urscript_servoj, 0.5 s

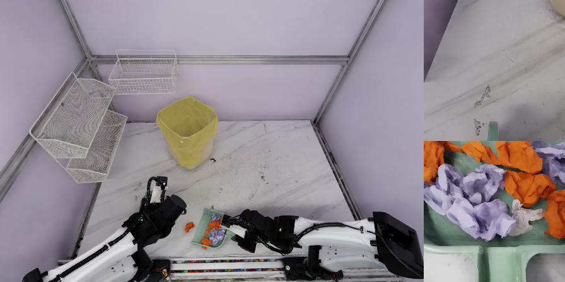R joints 68 71 30 -17 0 -1, 105 -34 49, 20 50 -85, 94 -35 1, 24. L joints -47 44 29 -41 -58 -23, 224 271 157, 82 35 -45, 15 -89 -42, 8. Camera -128 71 893, 63 -2 -77, -2 -100 1
servoj([1.1841, 1.2318, 0.5233, -0.2996, -0.0046, -0.0189]) # right
rq_move(189) # right
servoj([-0.8234, 0.7733, 0.4996, -0.7195, -1.0059, -0.4073]) # left
rq_move(234) # left

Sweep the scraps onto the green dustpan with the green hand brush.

servoj([1.1833, 1.2318, 0.5233, -0.2996, -0.0046, -0.0204]) # right
rq_move(255) # right
servoj([-0.8218, 0.7768, 0.5140, -0.7232, -1.0032, -0.4222]) # left
rq_move(255) # left
